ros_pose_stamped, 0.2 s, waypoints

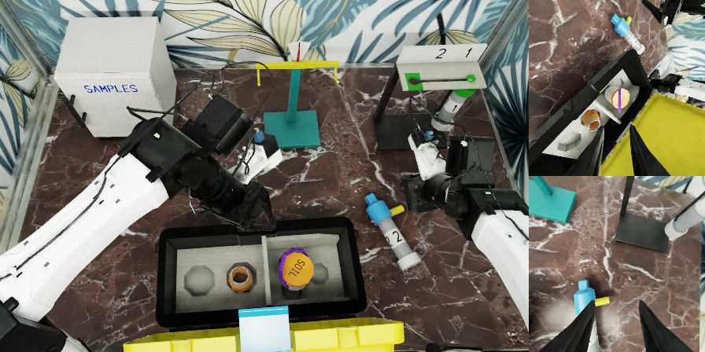R 348 -310 116, 57 4 -82, 23 -97 11, 56. L 230 0 224, -14 -55 -82, -49 -68 54, 33. Camera -3 -2 843, 45 0 -89, -1 -100 0
right_pose: {position: {x: 0.3479, y: -0.3098, z: 0.1164}, orientation: {x: 0.946, y: 0.128, z: 0.296, w: 0.019}}
right_gripper: {position: 0.0562}
left_pose: {position: {x: 0.2296, y: 0.0000, z: 0.2236}, orientation: {x: 0.918, y: -0.264, z: 0.008, w: 0.297}}
left_gripper: {position: 0.0328}

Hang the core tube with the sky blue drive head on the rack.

right_pose: {position: {x: 0.2995, y: -0.2914, z: 0.1046}, orientation: {x: 0.970, y: 0.173, z: 0.168, w: 0.014}}
right_gripper: {position: 0.0565}
left_pose: {position: {x: 0.2294, y: -0.0002, z: 0.2238}, orientation: {x: 0.917, y: -0.264, z: 0.008, w: 0.298}}
left_gripper: {position: 0.0339}
